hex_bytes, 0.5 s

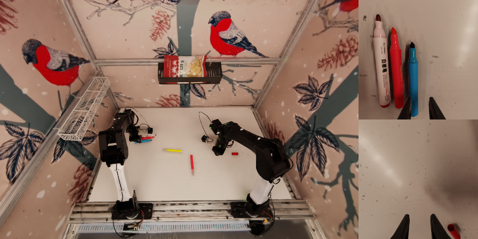R 235 823 419, 1 100 -2, 52 1 86, 28. L -270 840 519, 18 98 1, 15 -2 -99, 22. Camera 881, 0 77 64, 100 0 0

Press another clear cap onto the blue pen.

62AAD98398117F436FC76800800800800800800C40
